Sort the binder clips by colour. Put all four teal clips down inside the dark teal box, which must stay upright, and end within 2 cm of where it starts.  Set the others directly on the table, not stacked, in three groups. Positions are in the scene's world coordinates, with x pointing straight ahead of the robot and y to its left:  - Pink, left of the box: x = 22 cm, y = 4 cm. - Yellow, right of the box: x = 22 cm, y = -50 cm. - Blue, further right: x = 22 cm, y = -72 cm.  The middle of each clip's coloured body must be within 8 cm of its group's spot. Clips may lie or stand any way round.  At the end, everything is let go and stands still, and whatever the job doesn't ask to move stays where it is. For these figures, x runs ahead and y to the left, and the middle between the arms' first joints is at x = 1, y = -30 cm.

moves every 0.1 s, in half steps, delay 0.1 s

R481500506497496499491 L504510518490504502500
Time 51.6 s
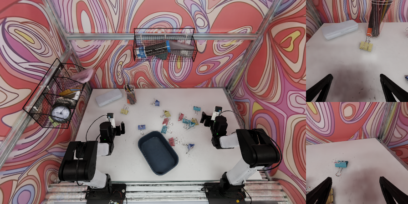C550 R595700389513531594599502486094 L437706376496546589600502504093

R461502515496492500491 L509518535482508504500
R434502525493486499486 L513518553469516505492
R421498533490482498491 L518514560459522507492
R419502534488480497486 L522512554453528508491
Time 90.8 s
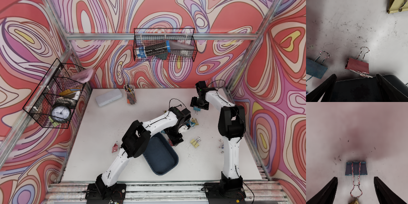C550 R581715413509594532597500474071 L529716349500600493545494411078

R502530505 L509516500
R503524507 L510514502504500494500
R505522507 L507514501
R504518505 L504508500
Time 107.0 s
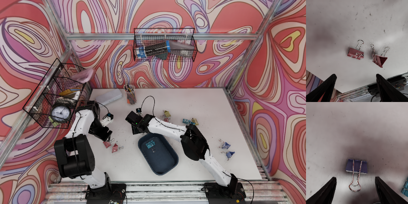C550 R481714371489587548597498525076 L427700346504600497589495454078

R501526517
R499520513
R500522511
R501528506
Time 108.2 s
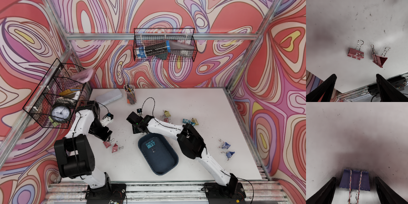C550 R481721376489587549597499523076 L427700347504600497589496454078

hold
R499502498497496499460
R499502498497496499460
R499504498498498501477
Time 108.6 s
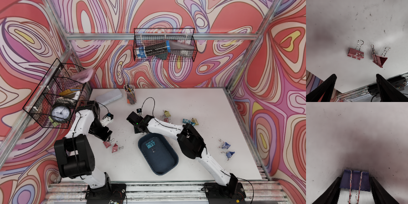C550 R481721376489587549597499525054 L427700347504600497589496454078

R499502498498498501483
R499504498498500501483
R501504497500500500483
R501488497
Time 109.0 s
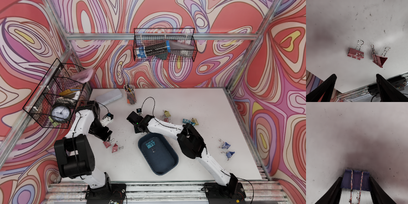C550 R481721376488587548597499525051 L427700347504600497589496454078

R503470497
R511442495
R519414494
R537388490
R554364489
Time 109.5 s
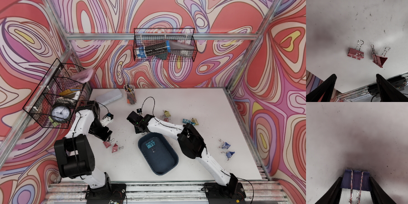C550 R483719374491588546597497526051 L427700347504600497589496454078

R545378493505502507490
R531414495504500505490
R515460494
R510486489
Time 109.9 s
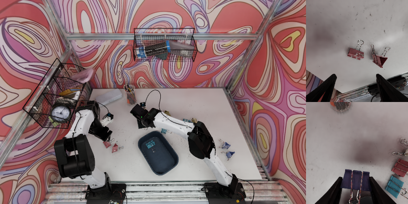C550 R487705375488587548597500525051 L427700347504600497589496454078

R510486489
R509486490
R508484492
R503478497
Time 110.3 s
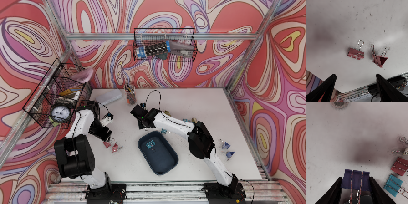C550 R489706374490588547597498525051 L427700347504600497589496454078

R500476500
R498480501
R498490501
hold
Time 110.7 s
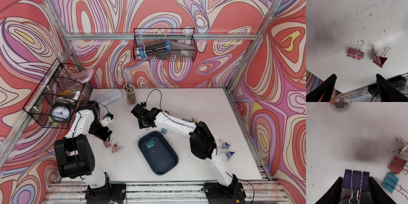C550 R489703374488587548597499525051 L427700347504600497589496454078

R501504502
R501504502
R501504502
R498504501
R498504501
R500504500
R501504502
R501504502
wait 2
R513490499499502498490
R528476494
R552464488498504496490
R570448484497506499490
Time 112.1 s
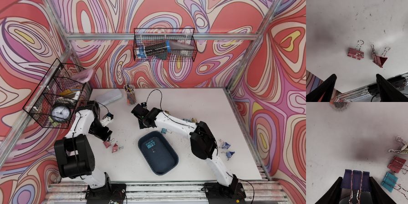C550 R491703372490588546597498525051 L427700347504600497589496454078

R581438486498508501490
R585442489498508501490
R585456484497506497490
R583470481494504496490
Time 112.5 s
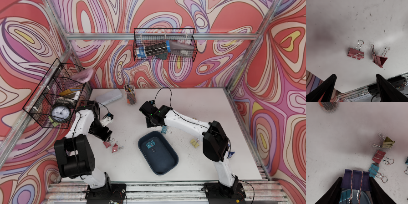C550 R504694371492588547598498521051 L427700347504600497589496454078

R584476478492504497490
R583478476492506497490
R583476476493506499490
R581476475491504500490
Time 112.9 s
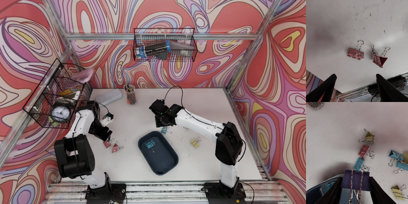C550 R517691368495589545598496517051 L427700347504600497589496454078

R583480474491504500490
R583484474491504500490
R584488472491504500490
R582488472489504500490
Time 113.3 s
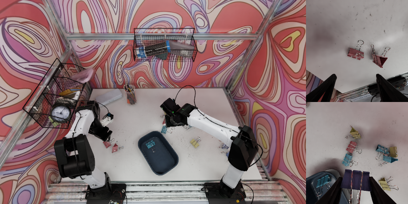C550 R531688366498590544599496513051 L427700347504600497589496454078

R582490472489504500490
R582490472489504500490
R581494471489504500490
R580494469489504500490
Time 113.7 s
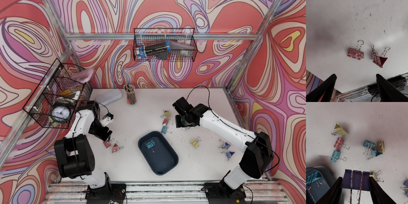C550 R545686363500591541600496508051 L427700347504600497589496454078

R580496469490504502490
R580498469488502503490
R578500470488502503490
R577502470490502502490
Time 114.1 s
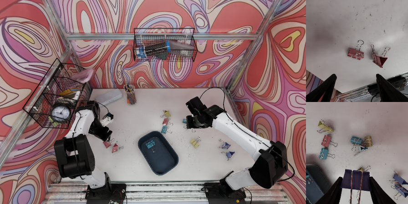C550 R559684360502592539600497502051 L427700347504600497589496454078

R576504469490500502490
R575504467491500504490
R574504469492500506490
R572506470492500506490
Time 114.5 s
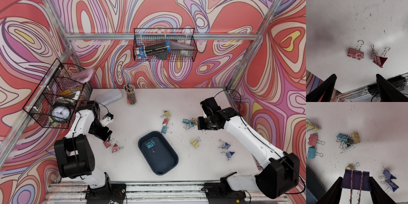C550 R576684356503593537600498496051 L427700347504600497589496454078

R570508471492498506490
R570510471492498506490
R568512472492496506490
R567514473492496508490
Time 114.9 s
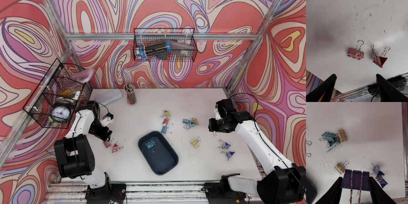C550 R590685353505593535600499490051 L427700347504600497589496454078

R565516473495494509490
R562518472495494509490
R561518475497494508490
R559518480500492509490
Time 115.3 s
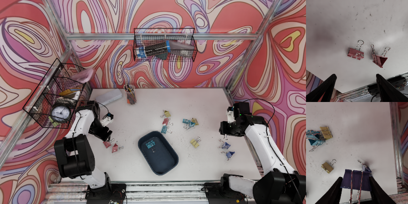C550 R605687348505594533599499485051 L427700347504600497589496454078

R559524485501492508490
R559526489504492509490
R556532493506492508490
R555538495506492508490
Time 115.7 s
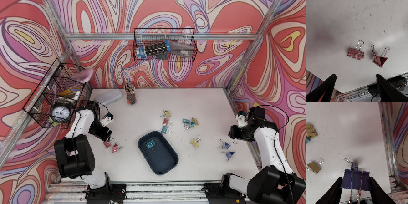C550 R618691344505595532598501482051 L427700347504600497589496454078

R549550498504492509490
R547556501506492508490
R539566504508492508490
R532570508510492507490
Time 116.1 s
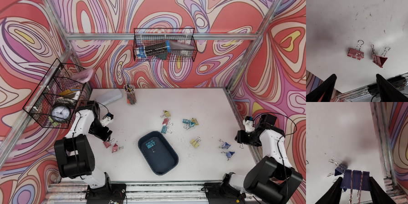C550 R626699341504595531598502480051 L427700347504600497589496454078

R517548514510492507490
R511542519509492505490
R507540521511494504490
R504548514510496507490
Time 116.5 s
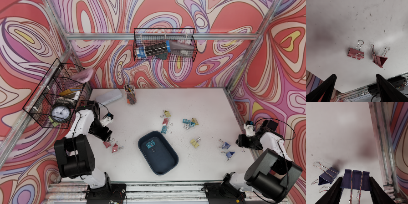C550 R631707341504595532598502481051 L427700347504600497589496454078

R500538509506496508490
R498528514507496506490
R497524517507496506490
R492528512505496507490
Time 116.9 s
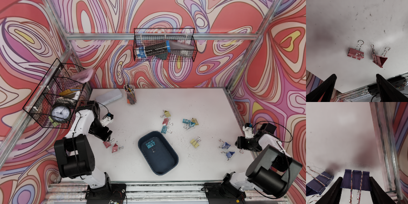C550 R632713341504594533598502481051 L427700347504600497589496454078

R489528509504496509490
R491524509506496508490
R491522509506496508490
R491522509504498509490
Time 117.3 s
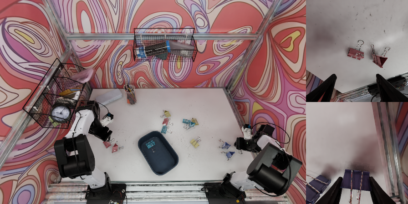C550 R632717341504594534598502482051 L427700347504600497589496454078

R488522508504498509490
R488518508504498509490
R487512506504498509490
R488508508504498509490
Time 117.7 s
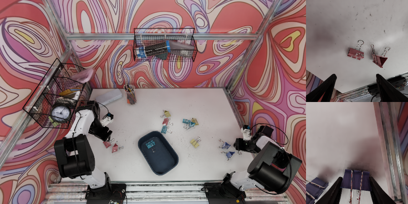C550 R632719341504594534598502482051 L427700347504600497589496454078

R488508508504498509490
R487508506502498510490
R486508504502498510490
R488506503501498508490
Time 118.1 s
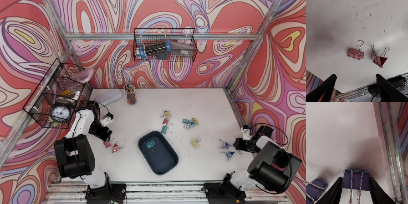C550 R632719342504594535598503482051 L427700347504600497589496454078

R492502501501498506490
R494502501
hold
hold
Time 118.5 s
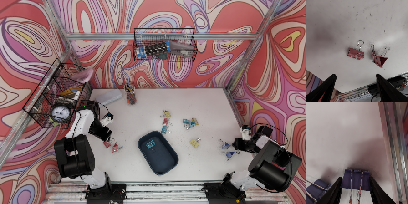C550 R631720342500593536598506483051 L427700347504600497589496454078

hold
hold
hold
hold
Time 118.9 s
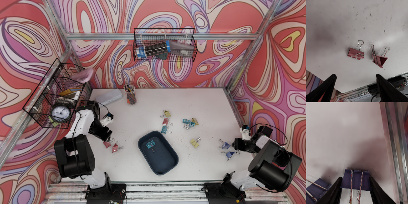C550 R631720342500594535598506483051 L427700347504600497589496454078

hold
R502498499500500500522 L518506507500496500500
R502498499500500500522 L537510514501492502500
R502498499500500500517 L561516523502486504500
R503496501 L571520527502478504500
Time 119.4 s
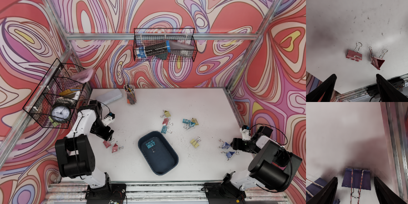C550 R630720342500594535598507483071 L431700348503600498589496455078

R503478501 L574524528500470504500
R504460500 L572528529498464505500
R493434505 L571524532501462506500
R481414511503498497500 L569518537503460507500
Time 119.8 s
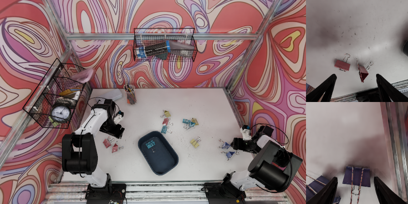C550 R631718341499594534598507483071 L444702352503600499593497463078

R477434508 L542510531505468507500
R457454512496498502500 L543510533506466508500
R442470513491498504500 L551512532506462508500
R431470522490496502500 L565512539508458508500
